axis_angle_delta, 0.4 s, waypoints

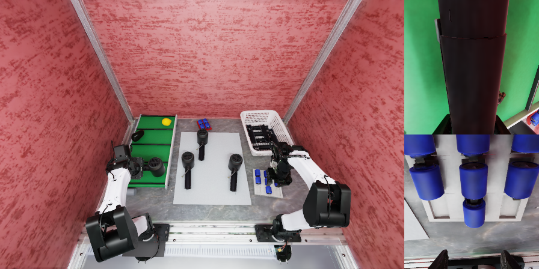R 204 -312 94, -17 2 -99, -13 -99 0, 45. L 279 372 117, 49 0 -87, 87 0 49, 35. Camera -119 57 893, 63 0 -78, 0 -100 1

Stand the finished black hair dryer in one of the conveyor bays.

right position: 0.0 0.0 0.0; rotation: 0.16 0.74 0.66 0.1; gripper: 4.5
left position: -0.3 -0.8 -0.9; rotation: -0.01 1.00 0.04 0.6; gripper: 0.0
